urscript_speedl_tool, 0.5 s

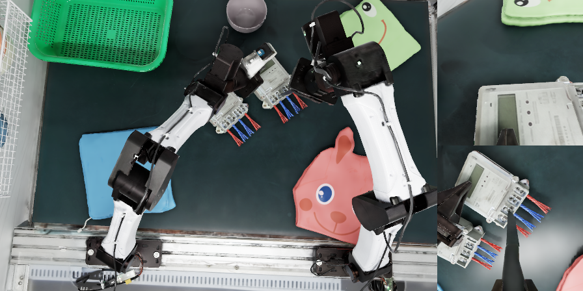R 190 731 233, -10 98 17, 93 15 -34, 18. L 114 877 331, 69 57 45, 54 1 -84, 0. Camera 940, 0 99 13, 100 0 0

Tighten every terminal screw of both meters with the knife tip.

speedl(in_tool([-0.009, -0.003, 0.001, -0.01, -0.02, 1.91]), a=5) # right
rq_move(255) # right
speedl(in_tool([0.000, 0.000, 0.000, 0.00, 0.00, 0.00]), a=5) # left
rq_move(255) # left
